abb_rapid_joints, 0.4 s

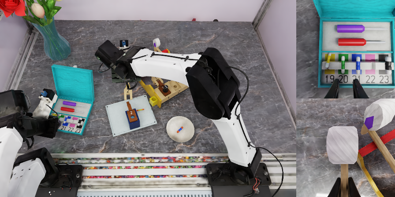R joints 53 127 101 -39 25 43, 370 67 71, 55 3 -83, 6 -100 0, 10. L joints 20 41 18 -42 15 28, 174 320 43, 46 -11 -88, -21 -98 1, 21. Camera -120 2 709, 51 -2 -86, -1 -100 1
T_ROB_R: MoveAbsJ [53.1,127.4,101.1,-39.4,25.3,43.4], vmax, fine, tool0;
T_ROB_R: g_MoveTo 9.6;
T_ROB_L: MoveAbsJ [20.3,41.0,18.1,-42.3,14.9,28.0], vmax, fine, tool0;
T_ROB_L: g_MoveTo 21.0;

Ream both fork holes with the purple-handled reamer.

T_ROB_R: g_MoveTo 0.0;
T_ROB_L: MoveAbsJ [20.4,40.4,17.8,-39.9,14.4,27.3], vmax, fine, tool0;
T_ROB_L: g_MoveTo 19.9;
